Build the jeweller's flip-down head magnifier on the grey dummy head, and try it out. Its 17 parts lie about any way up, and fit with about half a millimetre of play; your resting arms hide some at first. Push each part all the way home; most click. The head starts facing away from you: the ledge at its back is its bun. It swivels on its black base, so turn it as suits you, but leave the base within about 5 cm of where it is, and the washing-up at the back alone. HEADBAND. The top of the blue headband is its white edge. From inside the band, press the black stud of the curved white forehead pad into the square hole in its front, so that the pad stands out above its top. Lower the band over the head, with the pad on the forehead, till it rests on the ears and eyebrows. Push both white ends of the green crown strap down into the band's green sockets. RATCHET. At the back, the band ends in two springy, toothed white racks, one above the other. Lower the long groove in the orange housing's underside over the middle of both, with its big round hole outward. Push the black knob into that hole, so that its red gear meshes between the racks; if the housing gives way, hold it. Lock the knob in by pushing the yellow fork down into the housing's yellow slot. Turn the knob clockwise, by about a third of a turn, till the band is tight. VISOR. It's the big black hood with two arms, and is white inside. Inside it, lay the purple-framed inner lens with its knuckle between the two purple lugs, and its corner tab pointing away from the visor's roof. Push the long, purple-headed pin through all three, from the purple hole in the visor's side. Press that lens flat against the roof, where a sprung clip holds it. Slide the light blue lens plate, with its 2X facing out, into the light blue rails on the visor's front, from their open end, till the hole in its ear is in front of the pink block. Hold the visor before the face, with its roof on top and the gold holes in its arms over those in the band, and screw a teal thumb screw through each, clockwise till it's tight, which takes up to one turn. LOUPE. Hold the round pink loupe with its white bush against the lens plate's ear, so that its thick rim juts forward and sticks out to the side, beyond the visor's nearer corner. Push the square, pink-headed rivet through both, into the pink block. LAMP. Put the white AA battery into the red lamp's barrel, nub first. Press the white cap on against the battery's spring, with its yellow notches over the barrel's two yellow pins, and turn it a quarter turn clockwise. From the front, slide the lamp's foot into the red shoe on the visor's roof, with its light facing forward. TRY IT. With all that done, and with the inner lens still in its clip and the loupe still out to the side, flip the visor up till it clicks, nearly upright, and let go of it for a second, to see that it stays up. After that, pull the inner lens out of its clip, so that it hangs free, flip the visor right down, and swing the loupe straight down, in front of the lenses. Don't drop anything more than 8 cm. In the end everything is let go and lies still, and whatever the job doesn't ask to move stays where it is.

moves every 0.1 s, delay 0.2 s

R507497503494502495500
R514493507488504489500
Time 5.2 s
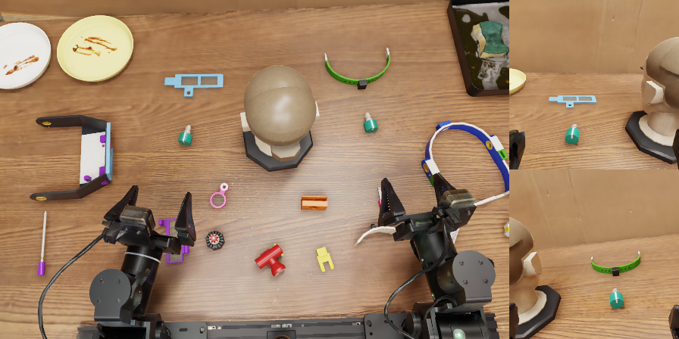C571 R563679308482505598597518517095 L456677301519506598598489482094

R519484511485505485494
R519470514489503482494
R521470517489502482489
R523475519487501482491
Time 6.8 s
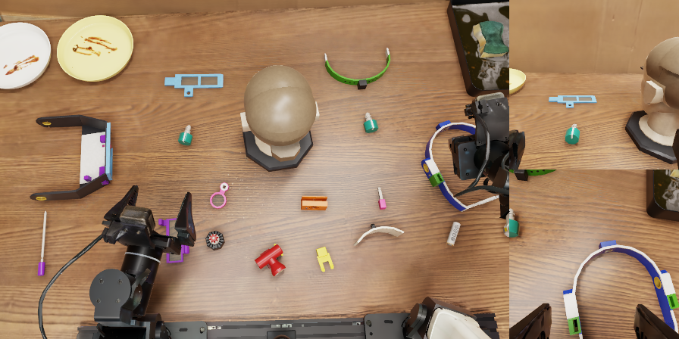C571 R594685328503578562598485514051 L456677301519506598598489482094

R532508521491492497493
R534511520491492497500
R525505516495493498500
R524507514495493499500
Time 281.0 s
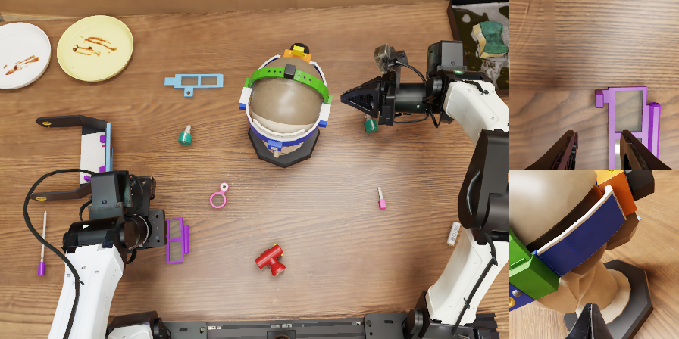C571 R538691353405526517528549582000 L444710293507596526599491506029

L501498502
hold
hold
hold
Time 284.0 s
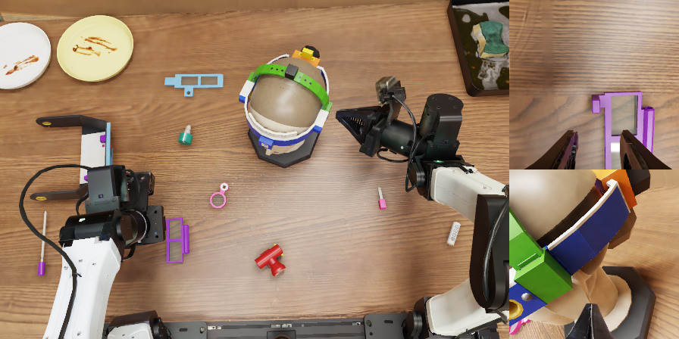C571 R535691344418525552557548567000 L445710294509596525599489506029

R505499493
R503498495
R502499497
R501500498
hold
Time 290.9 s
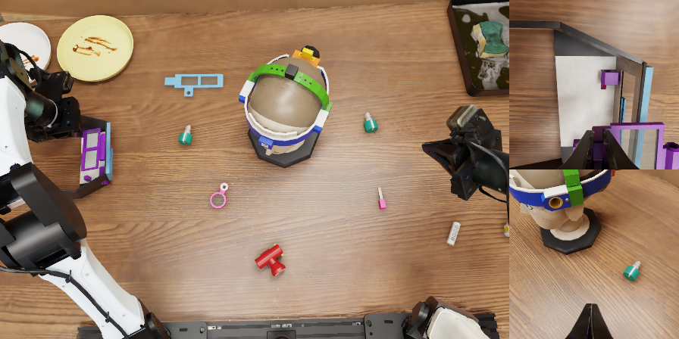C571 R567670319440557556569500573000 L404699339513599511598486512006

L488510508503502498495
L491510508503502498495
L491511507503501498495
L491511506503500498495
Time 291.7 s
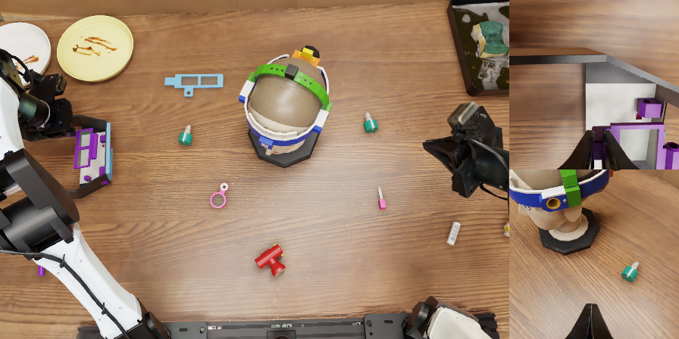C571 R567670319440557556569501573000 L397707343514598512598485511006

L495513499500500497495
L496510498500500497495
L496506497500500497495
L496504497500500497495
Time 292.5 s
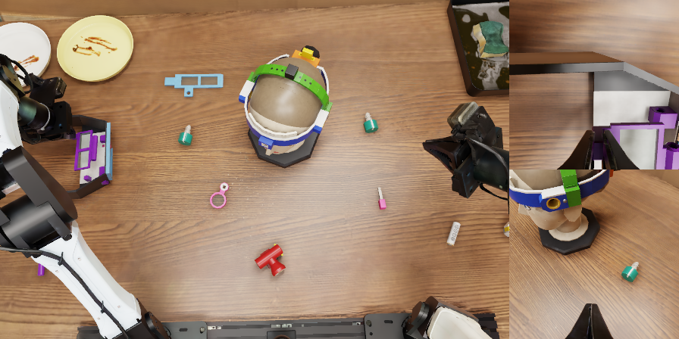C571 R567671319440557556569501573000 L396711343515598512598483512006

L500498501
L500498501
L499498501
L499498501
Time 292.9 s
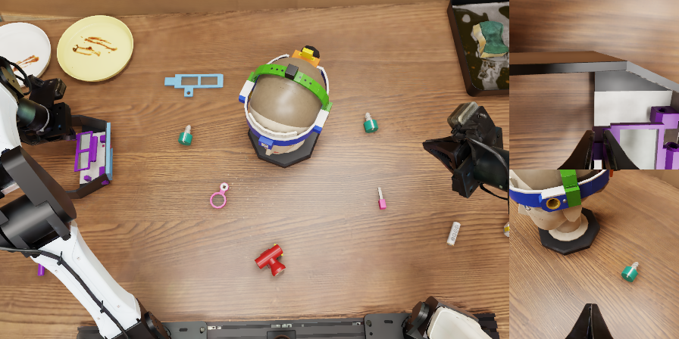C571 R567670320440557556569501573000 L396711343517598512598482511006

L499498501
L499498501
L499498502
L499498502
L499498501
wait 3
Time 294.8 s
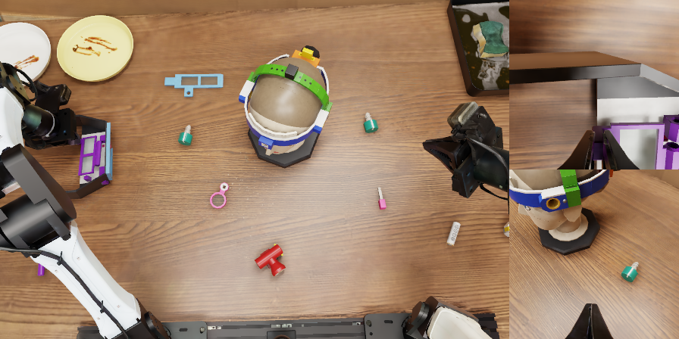C571 R567670320440557556569501573000 L396716342517598512598482510006

L502498503
L501498503
hold
hold
L502501501
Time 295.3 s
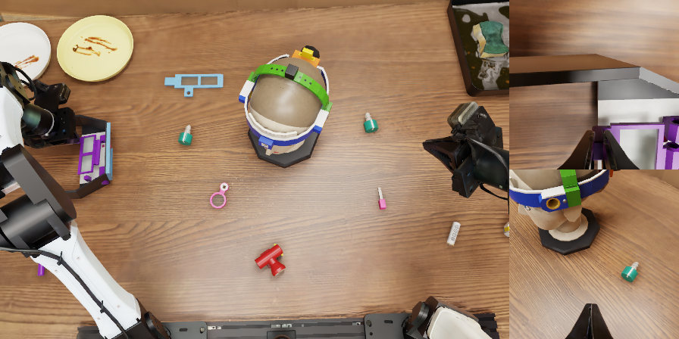C571 R567670320440557556569501573000 L396716343517598513598482510006

L502501501
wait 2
L502501500503500500495
L504502501507500501495
L505502499510499500495
L508495494510499499495
L507491494508499499494
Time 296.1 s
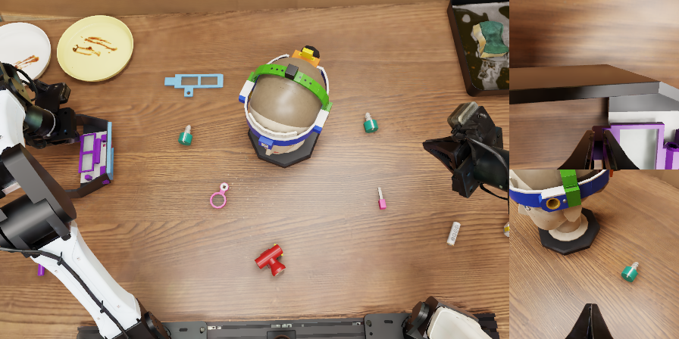C571 R567670320440557556569501573000 L395718344515597517598484509006

L508492495504500498495
L507492495
L506492496
L506492496
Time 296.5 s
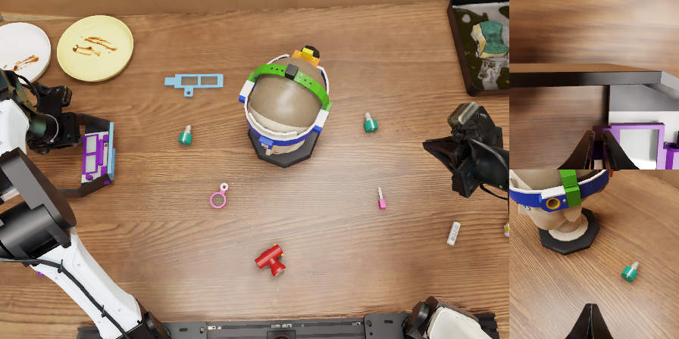C571 R567670320440557556569501573000 L396718344514596523598484508006

L506492496
L504491498
L501491500
L500492502
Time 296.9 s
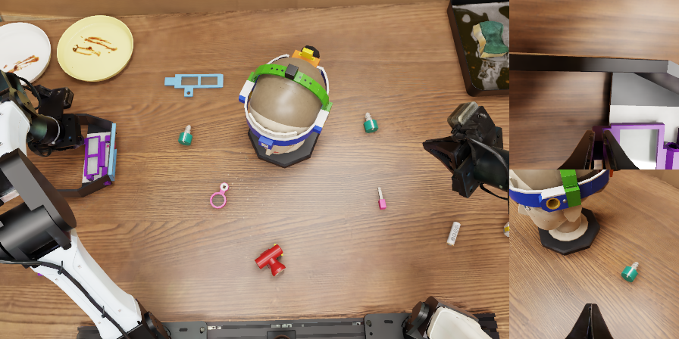C571 R567670320440557556569501573000 L397718343516596523598482508006

L500496501
hold
hold
hold
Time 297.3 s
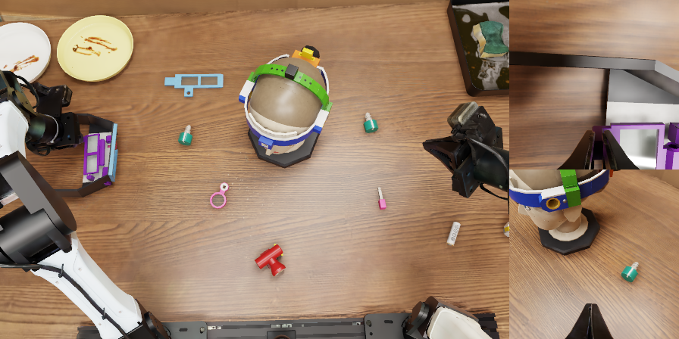C571 R567670320440557556569501573000 L398716343516596525598482508006

hold
L502502501497500500495
L505503501494501500495
L504502501494500500495
L502504505493500501495
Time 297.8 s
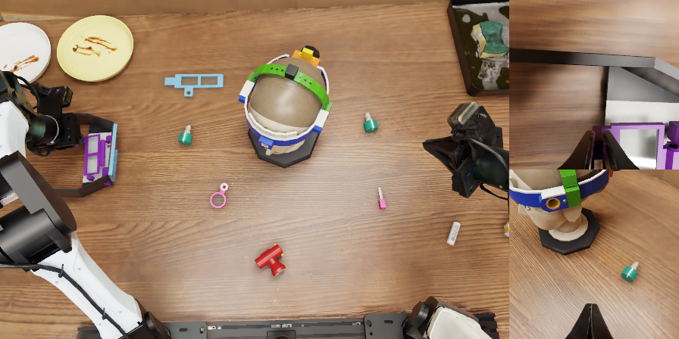C571 R567670320440557556569501573000 L398716342517596524598481508006

L505509506491501501495
L505512507491501501495
L503515503493501501495
L500515500495500502495
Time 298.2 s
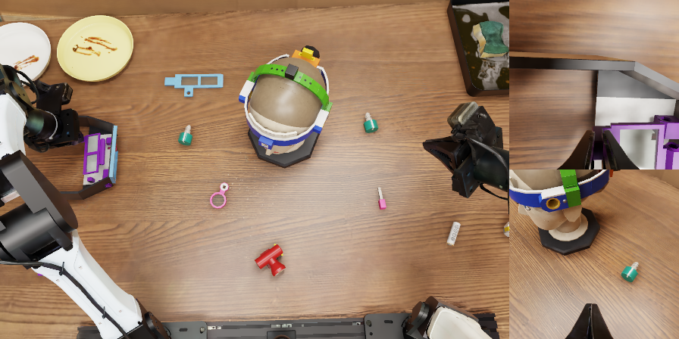C571 R567670320440557556569501573000 L400713343518597519598480509006

L499513499503499502495
L500512499510498502495
L503508494506499500495
L504509493
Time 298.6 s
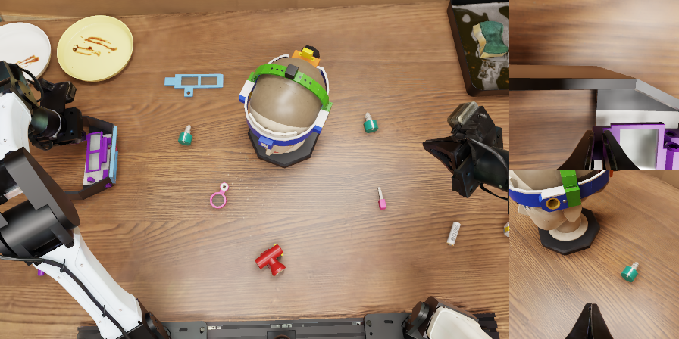C571 R567670320440557556569501573000 L400715344516597520598482508006

L504510495
L503510495
L503510496
L503510496
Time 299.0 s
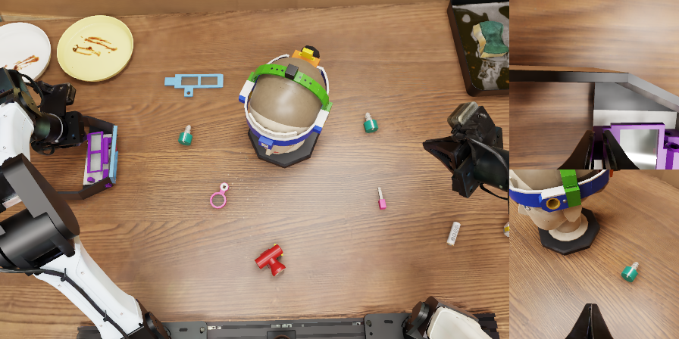C571 R567670320440557556569501573000 L400715344515595527598483507006

L503510496
L503509496
L502509496
L501509496
L501509496
L501509497493502499495
L501510498488504499495
L499510503486505500495
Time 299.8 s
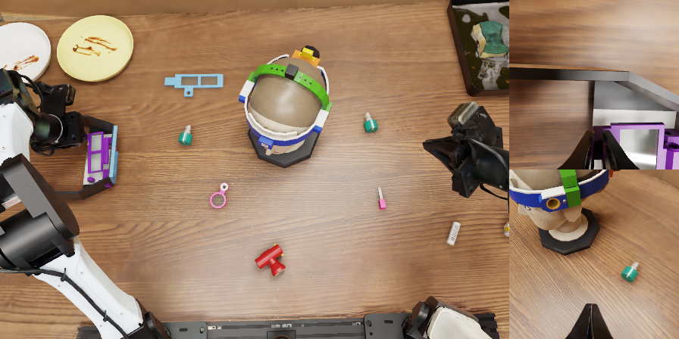C571 R567670320440557556569501573000 L400715344515595528598482508006

L497510508486507502495
L497508505491507503495
L497507502496506505495
L497507500498505505495
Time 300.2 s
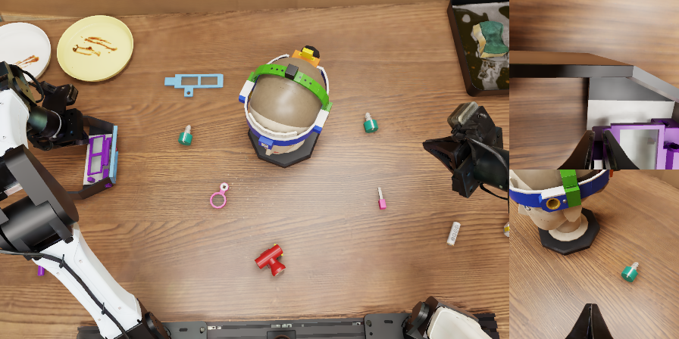C571 R567670320440557556569501573000 L401716342522597513597476509006

L498507499504504505495
L498507500511503505495
L499507499509502504495
L499509498503501502495
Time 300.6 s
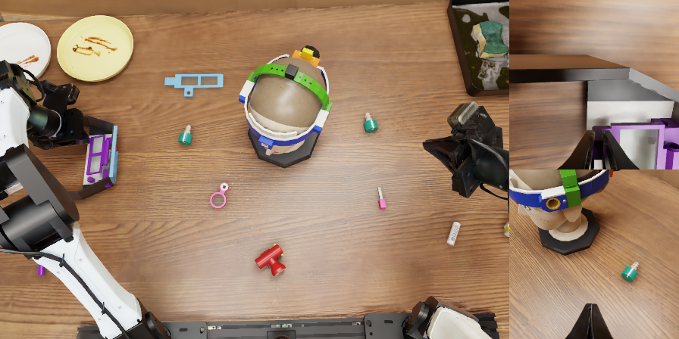C571 R567670320440557556569501573000 L401716343521596516597478506006

L498509498
L498509498498501502495
L498509498498501503495
L498509498498501503495
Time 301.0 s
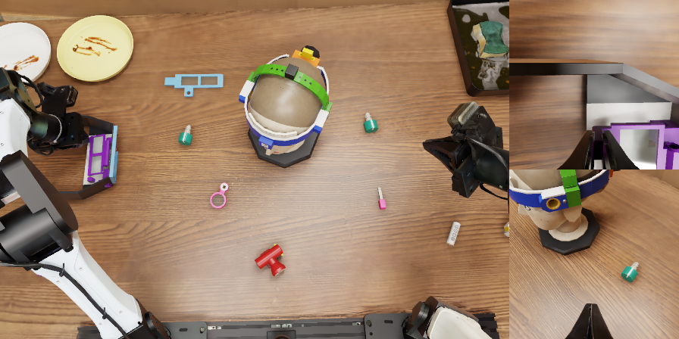C571 R567670320440557556569501573000 L401715343520595523597478505006

L498509498498501503495
L498509498497501503495
L498509498497501503495
L497509499491503503495
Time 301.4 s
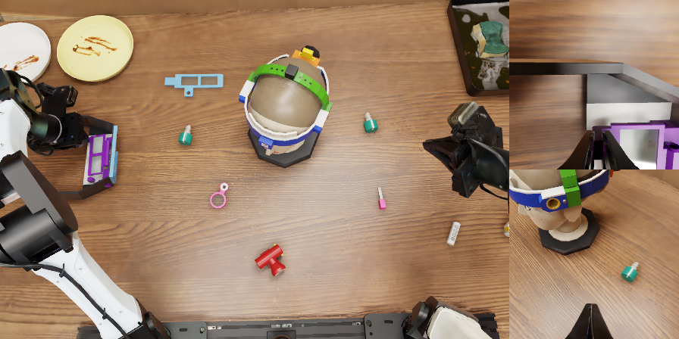C571 R567670320440557556569501573000 L401715343520595523597478505006

L496510500484505504495
L495509505487505505495
L493503512496504507495
L493499511508502506495
L494499511515501505495
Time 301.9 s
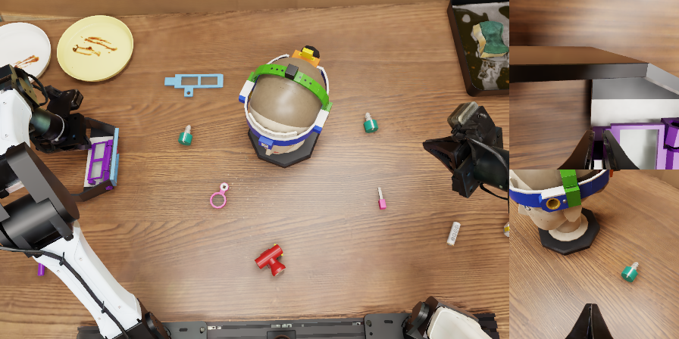C571 R567670320440557556569501573000 L402718340522597509597477506006

L495499508513501504495
L497499507508501502494
L498499504503501501495
L498499504
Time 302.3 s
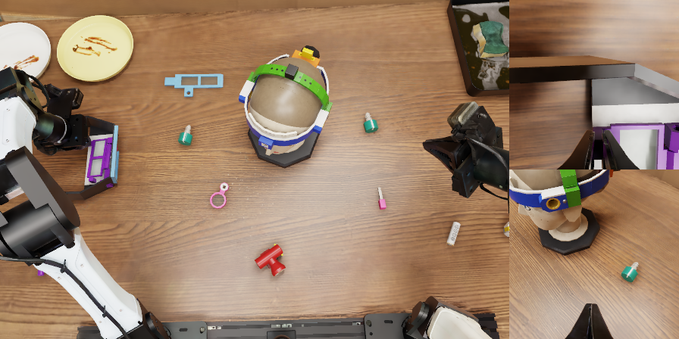C571 R567670320440557556569501573000 L401718342517597518598482503006

L498499504
L498499504
L498499504
L498499504
L498499504502501501530
L498499504502501501530
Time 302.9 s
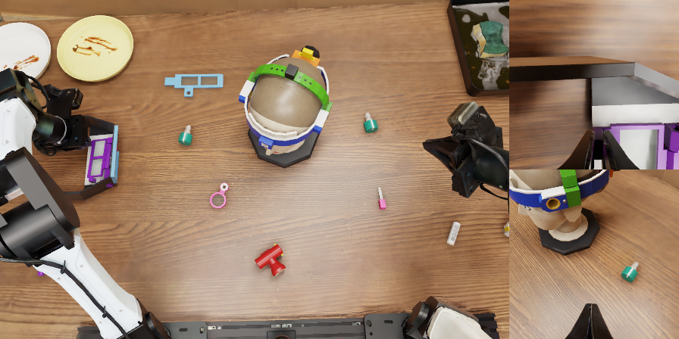C571 R567670320440557556569501573000 L401718342517597519598482503006

L498498504502501501519
L497496506
L498496505
L498496504
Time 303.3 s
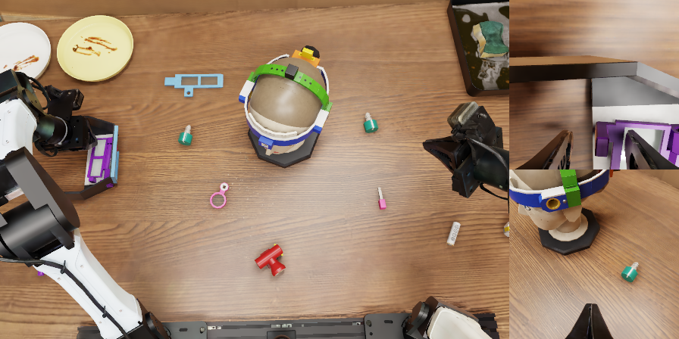C571 R567670320440557556569501573000 L401719342517597519598482503035

L498496504
L498496504
L498496504
L498496504
L498497503
L499498502
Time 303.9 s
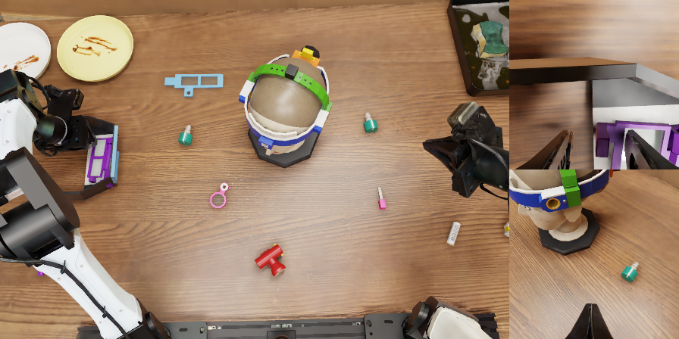C571 R567670320440557556569501573000 L401719342517597520598482502035

hold
hold
hold
hold
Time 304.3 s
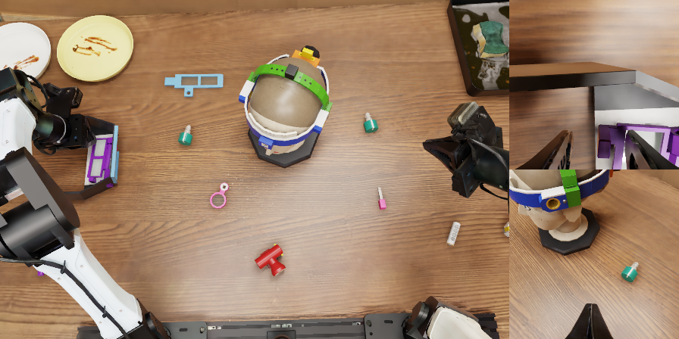C571 R567670320440557556569501573000 L401718343517596520598483502035

hold
L502500500502503499495
L503500500504506499495
L503500499503506499494
L503502495501504499494
L503502493500502499494
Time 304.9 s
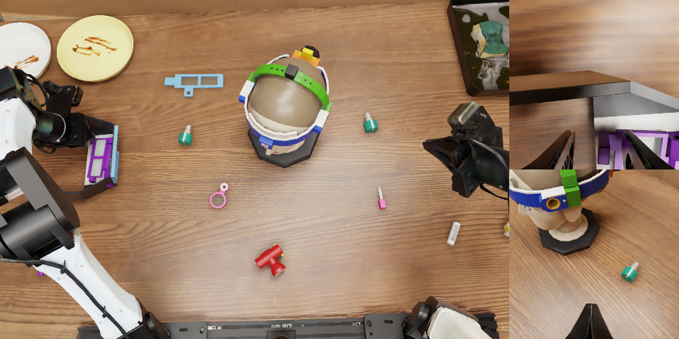C571 R567670320440557556569501573000 L401718344517596523598483498030

L502502493499500499494
L502503491498500499494
L502503491498500499494
L502501492499500499494
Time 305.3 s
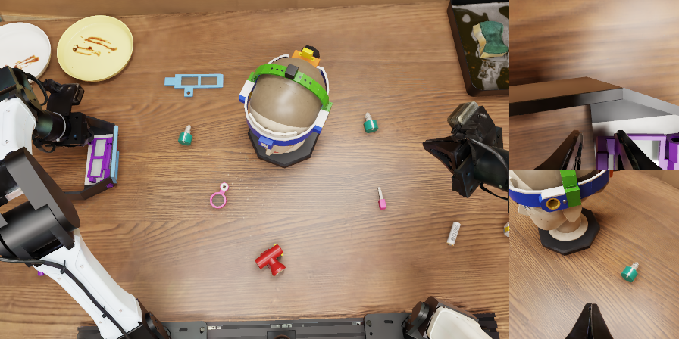C571 R567670320440557556569501573000 L401718345518595524598483495021

L500499495500499500494
L499497498500499500494
L499497499500499501495
L499497500500500501495
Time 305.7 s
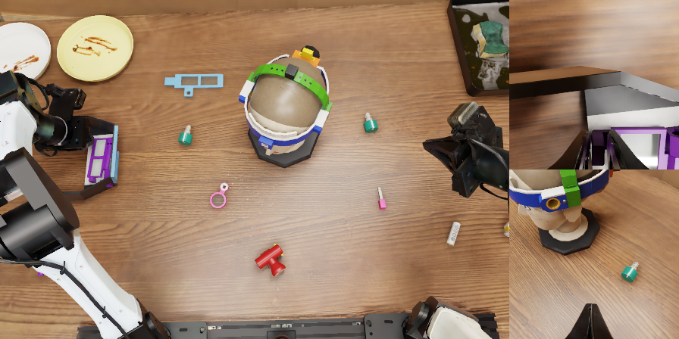C571 R567670320440557556569501573000 L402719343519595523598481495012

L499497500500500501495
L499497500500500501495
L499497500500500501495
L499497500500500501495
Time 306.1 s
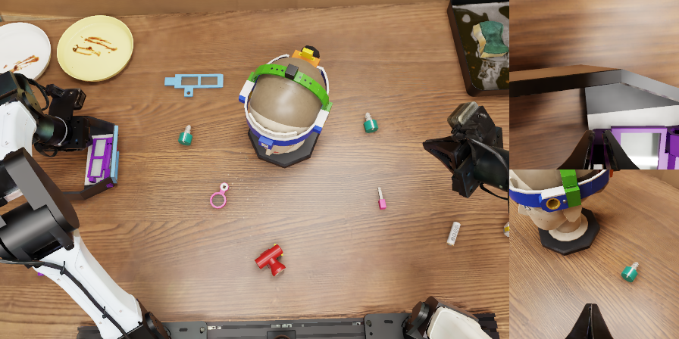C571 R567670320440557556569501573000 L402719343519595523598481496007

L499498500500500501507
hold
hold
hold
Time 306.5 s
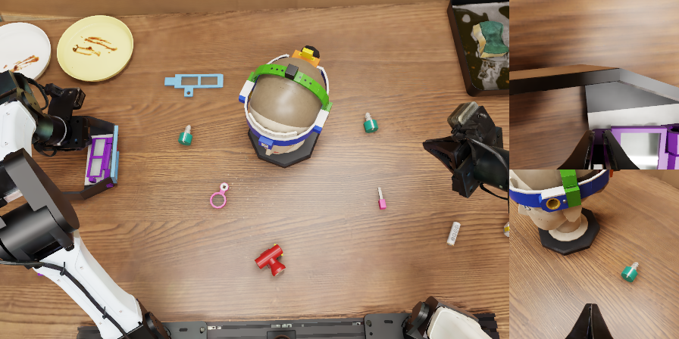C571 R567670320440557556569501573000 L402718343519595523598482496007

hold
L500500499500497500500
L500500499499495500500
L500500498499493500500
L500501498499492499500
L501501499500494499500
L501502500500496499500
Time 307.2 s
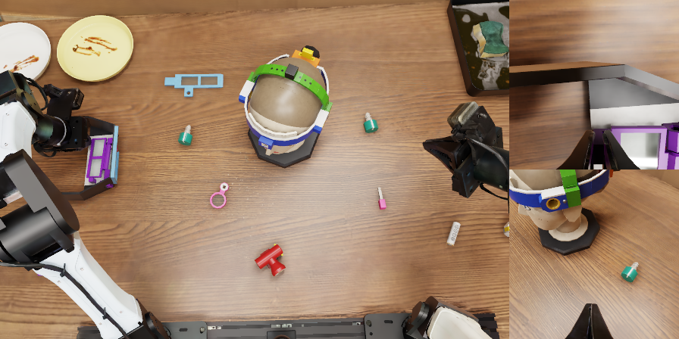C571 R567670320440557556569501573000 L402718342518596523598482498007

hold
hold
hold
hold
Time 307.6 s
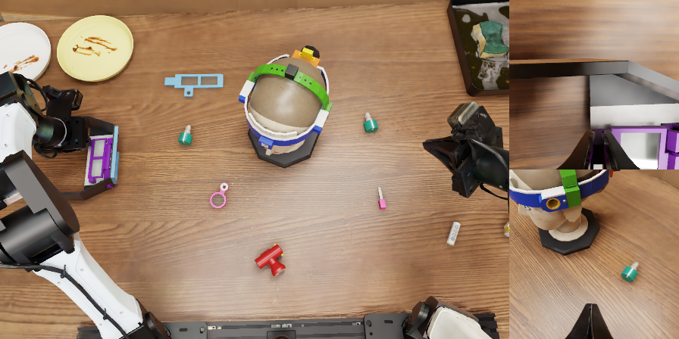C571 R567670320440557556569501573000 L402718342517596523598482502007

hold
hold
hold
L500500500500500500524
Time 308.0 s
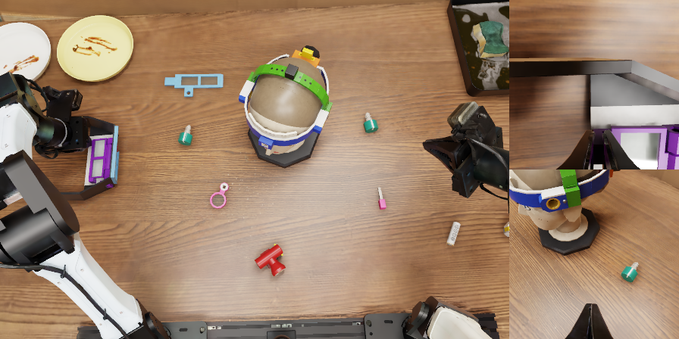C571 R567670320440557556569501573000 L402718342517596523598481503007

L500500500500500500524
L501500500500500500512
hold
hold
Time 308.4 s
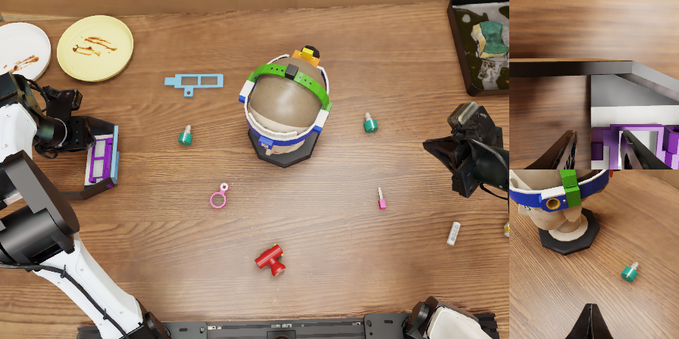C571 R567670320440557556569501573000 L402718342517596523598481504029

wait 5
L499478498
L498456497499500501500
L508445517500500504500
L514442542503500508500
L525459544502500508500
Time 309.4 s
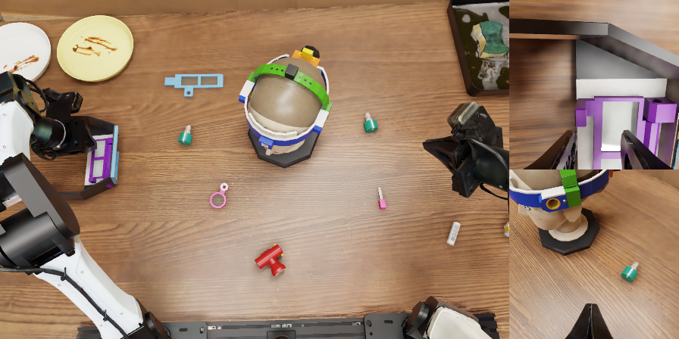C571 R567670320440557556569501573000 L404715338520596518598479505029

L534480539500500506500
L533499530496498504500
L519509520494497503500
L520514519495498503507
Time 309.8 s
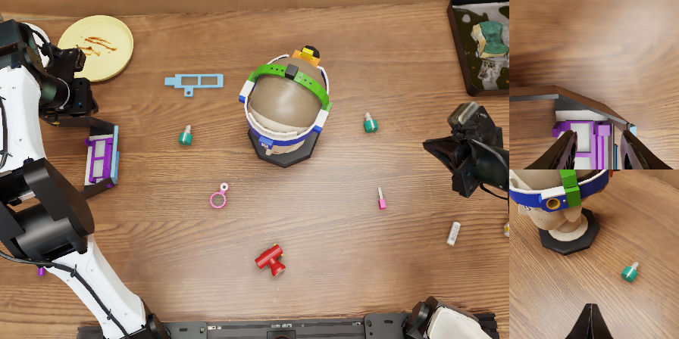C571 R567670320440557556569501573000 L412695352512596524599487502029

L524516521496498504507
L532516525496499504500
L526516520496500503500
L526519517496499503500
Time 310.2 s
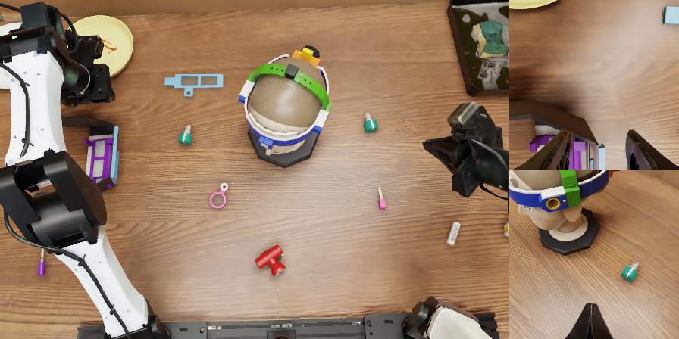C571 R567670320440557556569501573000 L420694358508597522600491503036

L527522517496499504500
L533524520496499504500
L527523516497500503500
L527525514496499503500
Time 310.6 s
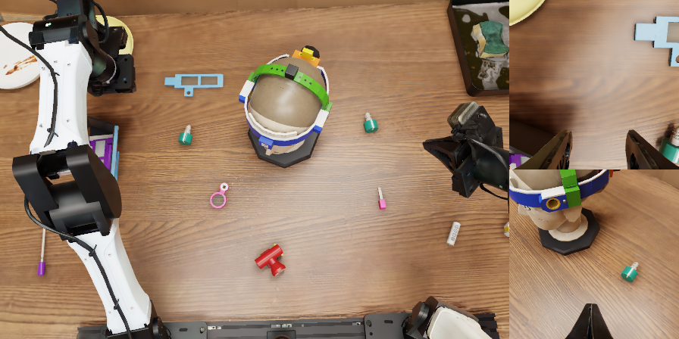C571 R567670320440557556569501573000 L429696363506597522600493502036

L527526514497499504500
L531529516497499505500
L528527513497500504500
L524525512497499504500
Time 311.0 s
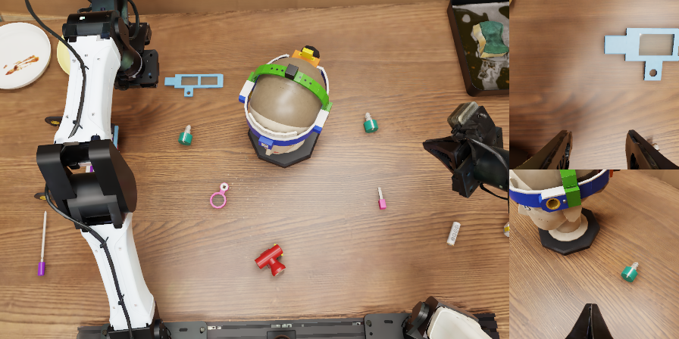C571 R567670320440557556569501573000 L439699367504598520600495501036

L518522511498498504500
L516522509498498504500
L516522507497499503500
L514521507497500503500
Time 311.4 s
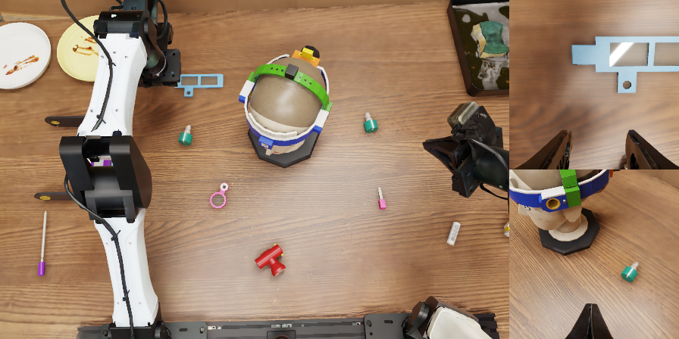C571 R567670320440557556569501573000 L448703370502598520600498501036

L511521506497500503500
L509520504497500503500
L509520503497500503500
L510520503497500503500
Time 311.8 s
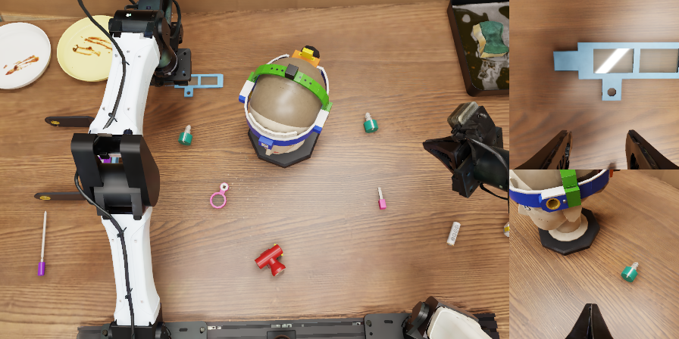C571 R567670320440557556569501573000 L452704371501598520600499501036

L511520504497500503500
L508520504497500502500
L505519503497500502500
L502517502497500502500
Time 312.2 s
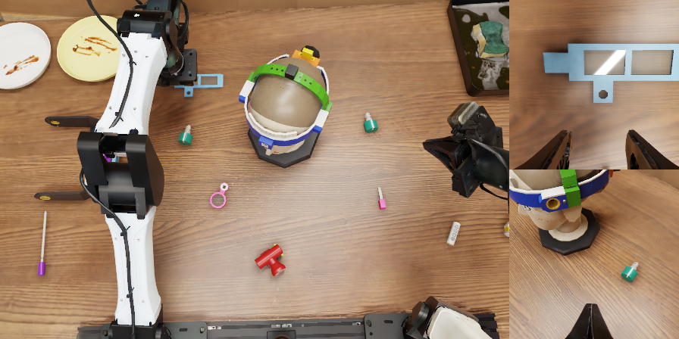C571 R567670320440557556569501573000 L454705372500598520600500501036

L502517502497500502500
L502517502497500502500
L502517502497501502500
L502515500497501502500
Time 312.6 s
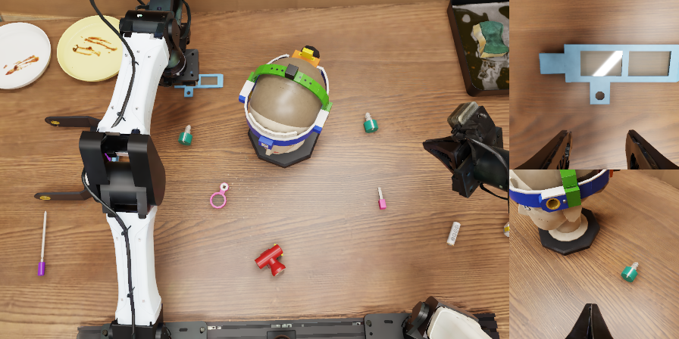C571 R567670320440557556569501573000 L455706372500598519600500502036

L502509500
L501502501
L500499501
hold
